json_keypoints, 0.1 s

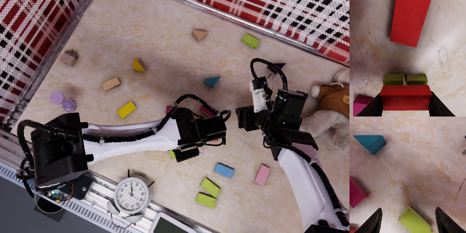R 439 -151 64, 45 34 -83, 59 -81 -1, 73. L 250 0 40, 1 -1 -100, -72 -69 0, 59. Camera 162 -9 766, 21 9 -97, 42 -91 1
{"right": {"points": [385.6, -190.9, 163.8, 411.6, -112.9, 64.7, 466.3, -188.6, 63.5]}, "left": {"points": [249.3, 0.6, 160.2, 221.7, -27.5, 40.2, 278.4, 27.1, 40.2]}}

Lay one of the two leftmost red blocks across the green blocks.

{"right": {"points": [391.8, -175.8, 165.8, 417.6, -97.7, 66.7, 472.6, -173.6, 65.5]}, "left": {"points": [252.5, 1.2, 153.2, 225.3, -24.6, 33.2, 278.9, 27.9, 33.2]}}
